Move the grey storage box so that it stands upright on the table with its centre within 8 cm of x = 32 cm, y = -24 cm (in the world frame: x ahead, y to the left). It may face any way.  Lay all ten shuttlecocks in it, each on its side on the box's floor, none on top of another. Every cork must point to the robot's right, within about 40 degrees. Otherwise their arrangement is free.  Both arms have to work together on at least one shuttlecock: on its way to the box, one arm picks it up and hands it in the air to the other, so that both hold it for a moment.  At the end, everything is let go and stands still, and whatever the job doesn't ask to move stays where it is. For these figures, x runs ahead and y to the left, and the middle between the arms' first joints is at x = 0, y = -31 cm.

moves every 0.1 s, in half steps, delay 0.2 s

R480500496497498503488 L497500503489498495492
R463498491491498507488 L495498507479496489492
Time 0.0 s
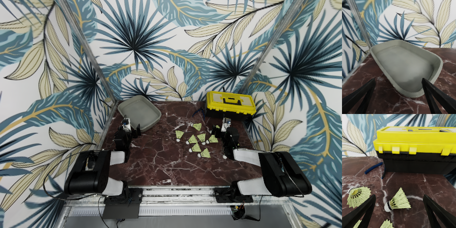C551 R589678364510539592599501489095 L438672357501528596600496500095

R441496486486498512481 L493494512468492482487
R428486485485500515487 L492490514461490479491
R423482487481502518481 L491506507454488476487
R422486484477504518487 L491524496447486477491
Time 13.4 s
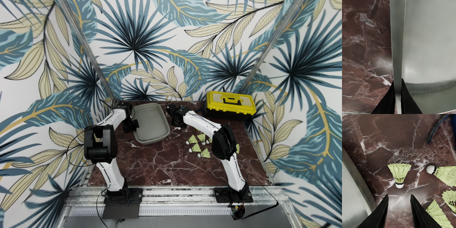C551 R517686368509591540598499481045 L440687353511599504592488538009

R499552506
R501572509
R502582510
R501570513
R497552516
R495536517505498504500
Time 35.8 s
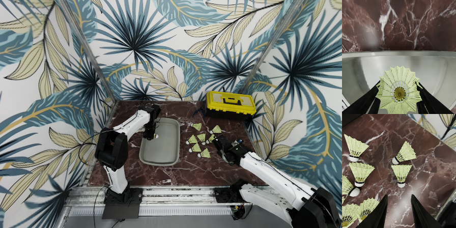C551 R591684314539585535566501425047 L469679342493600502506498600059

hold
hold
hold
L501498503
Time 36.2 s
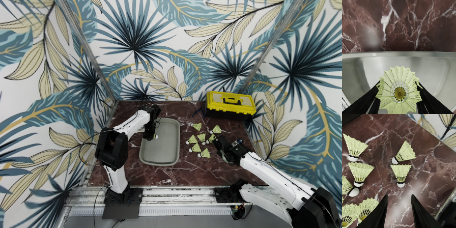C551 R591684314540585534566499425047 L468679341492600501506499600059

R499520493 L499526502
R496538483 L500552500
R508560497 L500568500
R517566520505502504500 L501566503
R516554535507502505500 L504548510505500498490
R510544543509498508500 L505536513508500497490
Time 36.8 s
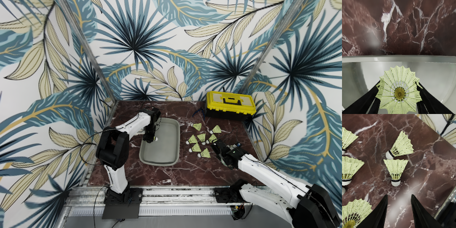C551 R594693310542586530565494424047 L468687339491600499506502600059

R501536548509494508500 L505534513508500497490
R499532543509494508500 L502532510
R498528536507494509500 L501530507
R494520530507492509500 L501524507
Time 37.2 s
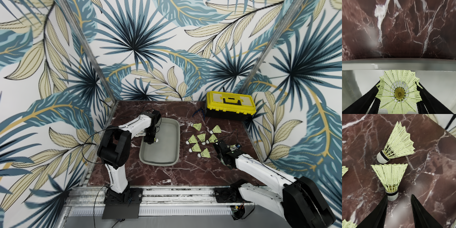C551 R598700313544585530563495422047 L468692340492600501506500600059

R493514527505494509500 L502520505
R491508522506494507464 L500514504503500499516
R490504518504494506464 L501512503502500501516
R492502514503496508481 L499508502502500501512
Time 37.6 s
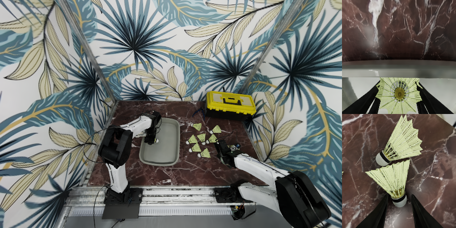C551 R598703315542585531564496423029 L468694341492600502506499600067

R493500512501496507486 L500508500
R491500511501496507486 L497508501
R491500511501496507486 L499508502
R491472511501496507490 L497478501
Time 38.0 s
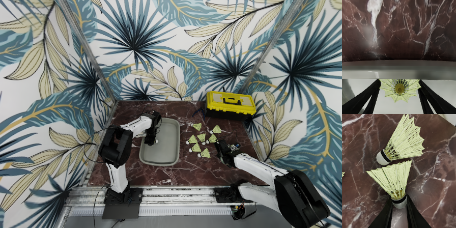C551 R598703316542585532564497423026 L468694341492600502506499600073

R492442509501496507490 L498450499
R488410512501488507490 L497410501501506498500
R488392512499480506490 L498378504503514497500
R474404511490464504490 L483358493505530498500
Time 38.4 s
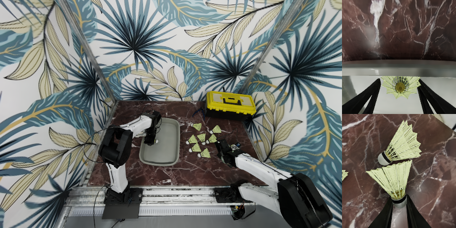C551 R597694318540584535566500425026 L469689341492600501507500600073

R459420511482454501490 L466352477505542498500
R442448514480450500490 L440386461502546501500
R432468521482450501490 L421418455501544503500
R431480523486454503490 L415446455498544504500
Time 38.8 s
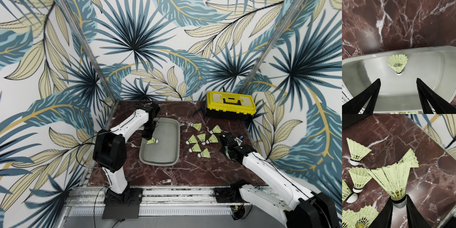C551 R593682320535585538576498435026 L466671341494600506522495597073

R431486529490458504490 L413468454499544506500
R426484536493458506490 L414480457502546505500
R422486541495458507490 L415486459504546506500
R420486544498458506490 L415488466507546505500
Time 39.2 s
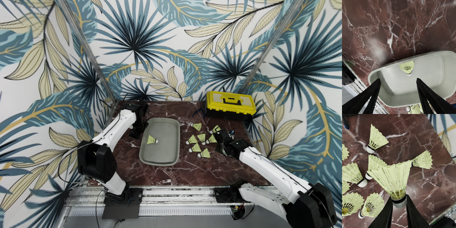C551 R583682323529588537589490455026 L451665333494600505541498591073

R418486545501458507490 L416488473508546506500
R419486548502458510490 L419492476510546507500
R410484553502454510490 L425492481510544507500
R401484558502450510490 L431492484512544507500
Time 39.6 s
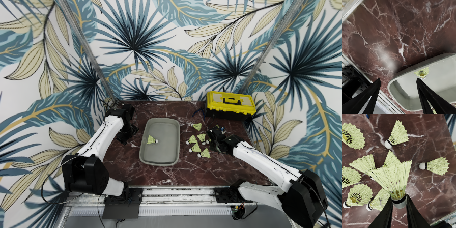C551 R573682326523590538595487473026 L437664326493600505557500582073

R413482550504456510490 L450492494512536507500
R412482549505456509490 L472492503511526505500
R406482551505452509490 L489492511512516503500
R414482548505458509490 L495492513510510502500
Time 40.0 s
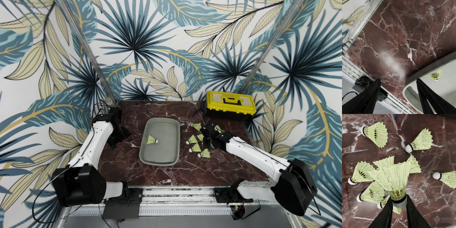C551 R562682331515590540599486492026 L430664323492599507568500573073

R409484550505456509490 L495492511510504502500
R406482551505452509490 L495494511511502500500
R415482546505458509490 L495492513511500500500
R408482548506454511490 L495492511511500500500
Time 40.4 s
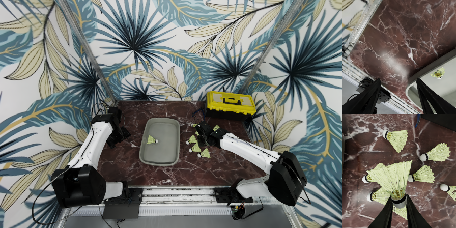C551 R554683335510591541598485509026 L430664323492599507570501571073

R403482548507450509490 L495492511511500500500
R413482546507456509490 L495492513511500500500
R406482547509454510490 L495492513513500501500
R403480548509450510490 L496492514513500501500
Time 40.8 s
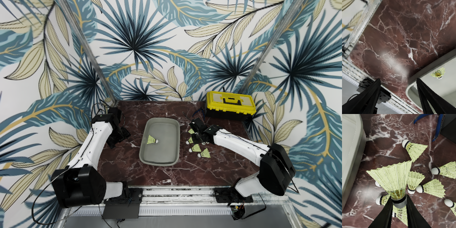C551 R543683340502591542595485528026 L430664323492599507571501571073

R411480545509456510490 L496492514511500500500
R404480546509454510490 L495492511511500500500
R400480546509450510490 L495492511511500500500
R410480542509456510490 L496492514511500500500
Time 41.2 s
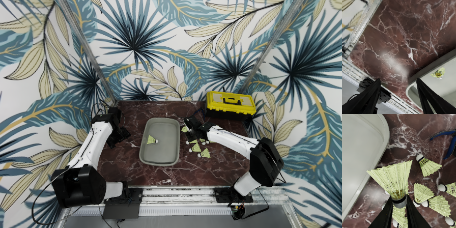C551 R534683345495590543588484545026 L430664323492599507571501571073

R405480544511452511490 L496492514511500500500
R401480545511450509490 L496492514513500501500
R408480541511456511490 L496492514513500501500
R403480543511452509490 L496492514513498501500
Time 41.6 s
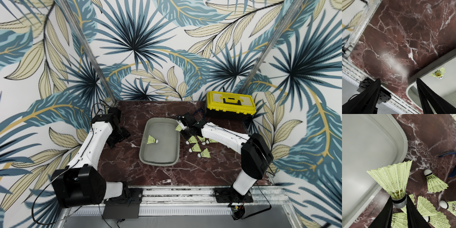C551 R522684350487590542576482562026 L430664323492599507571501571073

R401480543511448509490 L497492512511498500500
R412480538511454509490 L495492511511498500500
R409482535511452509490 L495492511511500500500
R403484535511448509490 L497492512511500500500
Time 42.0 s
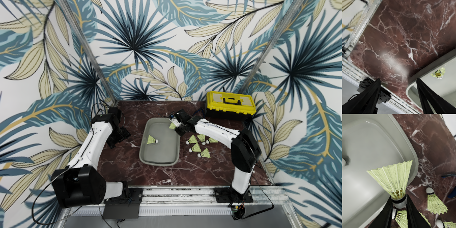C551 R513684356480588542563479574026 L430664323492599507571501571073

R412482534511454509490 L496492514511498500500
R408486532511452509490 L496492514513498501500
R406488532512448507490 L496492514513498501500
R414488529509456508490 L496492514513500501500
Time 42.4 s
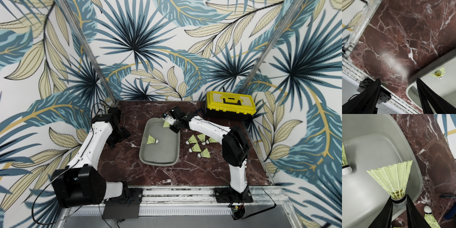C551 R504684360473587542551476583026 L430664323492599507571501571073

R417492526509456508490 L497492512511500500500
R427498519508456508490 L497494512511500500500
R426496521509458508490 L495494511511498500500
R435496516508462508490 L497492512511498500500
